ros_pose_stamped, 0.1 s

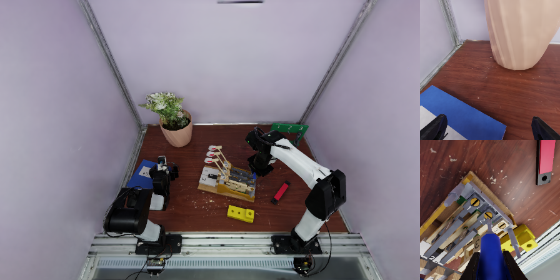R 270 -144 159, -4 1 -100, -84 -55 3, 23. L 358 325 95, 94 19 -28, 17 -98 -8, 86. Camera -123 67 884, 64 1 -77, 0 -100 -1
right_pose: {position: {x: 0.2696, y: -0.1440, z: 0.1586}, orientation: {x: 0.879, y: -0.477, z: -0.021, w: 0.003}}
right_gripper: {position: 0.0228}
left_pose: {position: {x: 0.3583, y: 0.3255, z: 0.0950}, orientation: {x: -0.798, y: -0.043, z: -0.596, w: 0.085}}
left_gripper: {position: 0.0862}

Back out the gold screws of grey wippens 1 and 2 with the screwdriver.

right_pose: {position: {x: 0.2750, y: -0.1417, z: 0.1487}, orientation: {x: 0.874, y: -0.485, z: -0.030, w: 0.019}}
right_gripper: {position: 0.0117}
left_pose: {position: {x: 0.3583, y: 0.3255, z: 0.0951}, orientation: {x: -0.798, y: -0.043, z: -0.596, w: 0.084}}
